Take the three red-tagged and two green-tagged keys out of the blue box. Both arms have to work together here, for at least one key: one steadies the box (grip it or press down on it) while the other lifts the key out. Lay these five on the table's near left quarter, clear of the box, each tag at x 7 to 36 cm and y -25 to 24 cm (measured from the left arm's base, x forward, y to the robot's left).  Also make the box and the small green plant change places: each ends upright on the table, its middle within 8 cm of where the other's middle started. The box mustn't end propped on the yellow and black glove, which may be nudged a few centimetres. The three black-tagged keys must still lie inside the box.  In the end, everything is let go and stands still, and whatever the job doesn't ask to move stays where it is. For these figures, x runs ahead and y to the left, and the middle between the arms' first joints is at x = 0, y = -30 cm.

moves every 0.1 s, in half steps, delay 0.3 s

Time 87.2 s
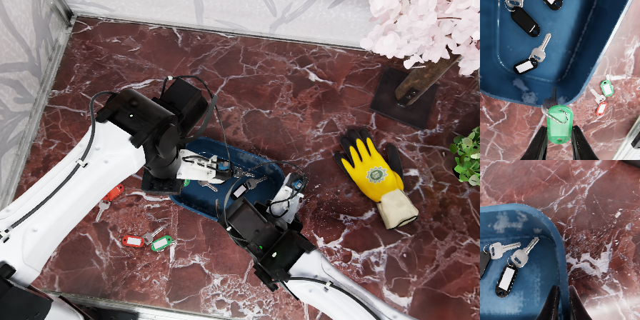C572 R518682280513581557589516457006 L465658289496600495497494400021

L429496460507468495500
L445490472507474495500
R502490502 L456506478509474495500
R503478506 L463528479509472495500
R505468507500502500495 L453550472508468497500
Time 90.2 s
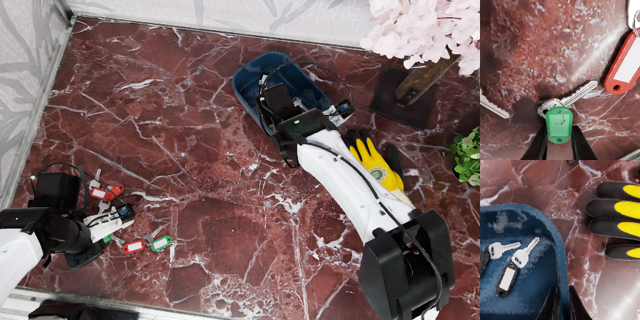C572 R540680320541583538554512417006 L421687263500600497552498415021

R525508519506512499534 L500500500500500500513
R527508516506512497523 L500500500500498500508
R525506517506510499500
R519502517508510499500
R508494515508506501500
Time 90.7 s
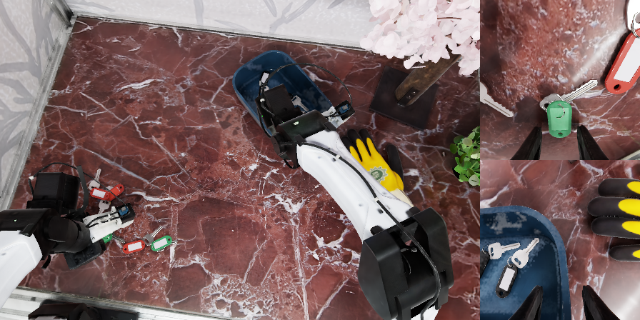C572 R540682320541582539553513416038 L421687263500600499551499414034

R501474510506504501500
R497460507
R498440502 L500476500
R503430493 L500452500
R524418482501500496540 L505410523
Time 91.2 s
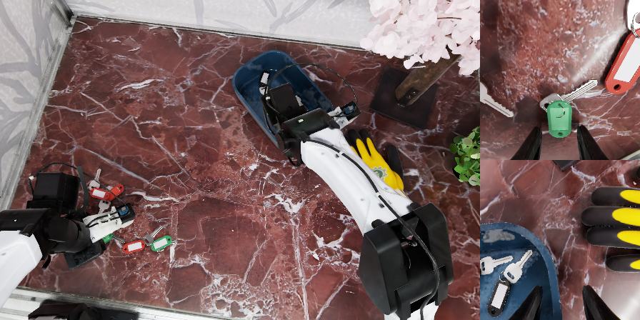C572 R544682322544581538549514414038 L421687263500600499551499414034

R541404476503502493540 L508382543
R567410472506506489529 L514392553498496498500
R586428467506508485510 L517420544493490497500
R588456465503506481505 L518452526489488496500
R587470471503504479500 L515470520493480493500
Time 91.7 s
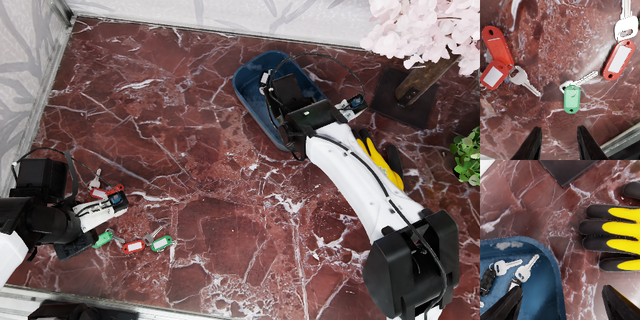C572 R546674322546580538548514413080 L421673270500600504552504414034

R581472476507504481500 L514474524501474490500
R580464480509504480500 L512478527504470489500
R583456484513504482500 L513482534508466487500
R585454485513504480500 L512482541510464486500
R586456483513504480500 L511484547512462486500
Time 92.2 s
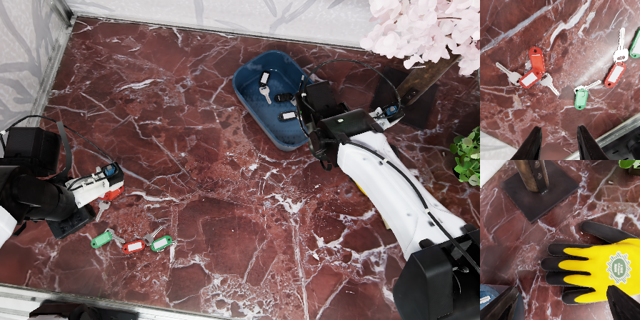C572 R564671315558574533543507410087 L423664277503600504559502420034

R559460491512502484500 L508484543511472490500
R559462489512502484500 L509484545513472492500
R565464488512502482500 L509484549513472492500
R578466478511504480500 L510484555515468490500
R567464486510504482500 L509484549513474492500
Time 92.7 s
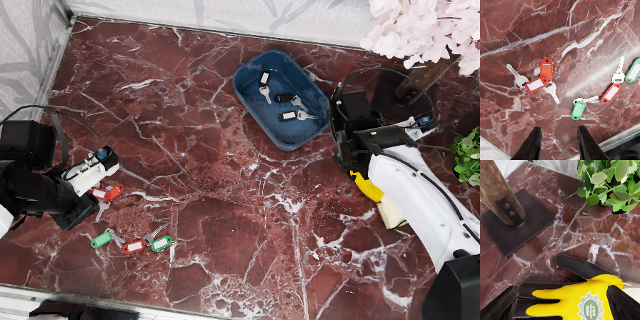C572 R581669311568566532538505408087 L425663281508599509573500432034

R567466488511504480500 L509484549515474492500
R567472488513502478500 L509482549515474492500
R578480478513504476500 L510482553517472489500
R563474487513504480500 L509482549515478492500
R563476491515504478500 L508484543513482494500
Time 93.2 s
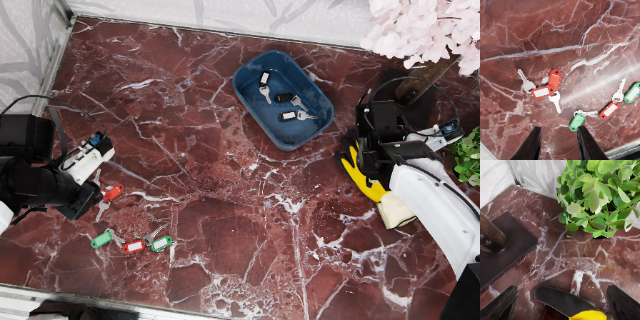C572 R595669307577557529534502406087 L426662286510598515583500445034

R561480491514502474500 L506486542511484494500
R561488487512502474500 L506486538509486495500
R561492489514502474500 L505486534510490497500
R552490496516502473500 L504486530508494499500
R538494500513500478500 L504486526508498499500
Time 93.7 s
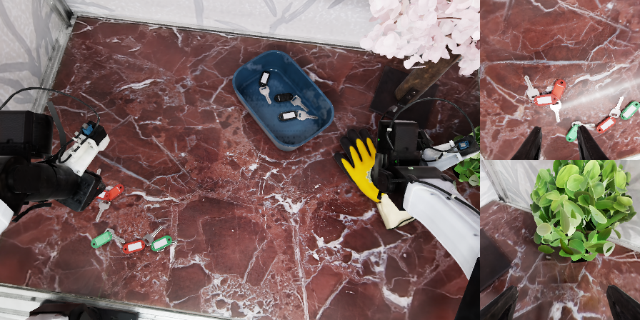C572 R608673301585546526530498405087 L426661290512597521590498456034

R531498502511500480500 L503486524508498499500
R526500500510500484500 L503488524508500501500
R524500498508500487500 L503490520506500501500
R520498499506500489500 L502494514
R512494502505498491500 L501498506
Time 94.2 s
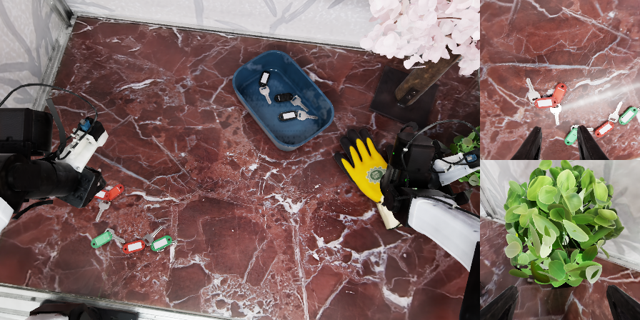C572 R618676298591533525527499404087 L426660292512597523591498459034

R510496501505498493500
R510500499505498493500
R511504494503498493500
R513506494503498492500
R510502497503498493500
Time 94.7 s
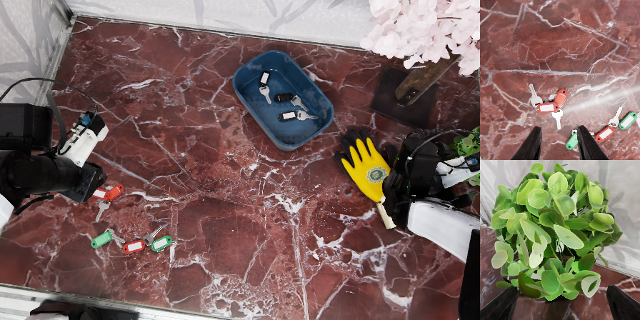C572 R622677298593527525526499403087 L427659294513596525591499458034

R504496501503498495500
R500492502
R498492502
R498494502
R498494502
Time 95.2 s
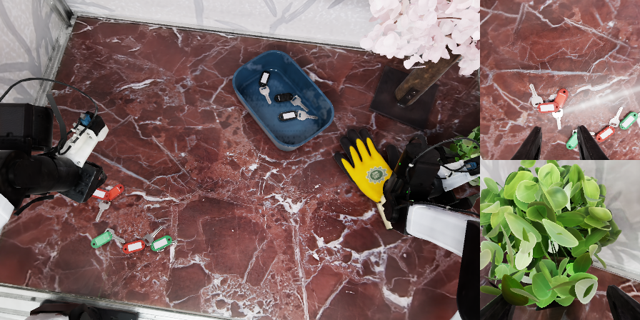C572 R624678297594524524525498403087 L427659294512596525591499459034

hold
hold
hold
R498496502
hold
